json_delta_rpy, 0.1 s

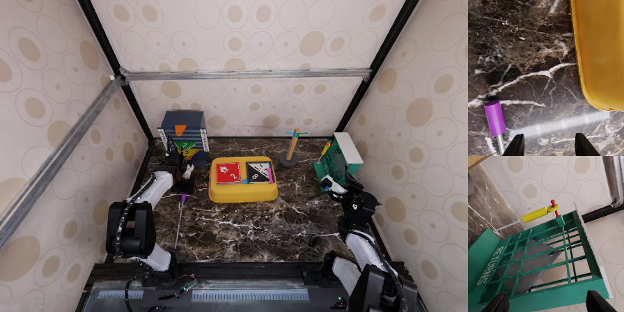R 318 -393 193, 98 -14 -11, 4 -43 90, 61. L 333 253 89, 27 -22 -94, -12 -97 19, 44. Camera -123 54 879, 64 0 -77, -1 -100 -1

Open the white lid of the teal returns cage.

{"right": {"position": {"x": -3.5, "y": -10.8, "z": 13.6}, "rotation": {"roll": -6.8, "pitch": -1.7, "yaw": 1.5}, "grip": 0.54}, "left": {"position": {"x": 0.4, "y": -16.6, "z": 11.6}, "rotation": {"roll": -3.5, "pitch": -5.2, "yaw": -3.3}, "grip": 0.47}}
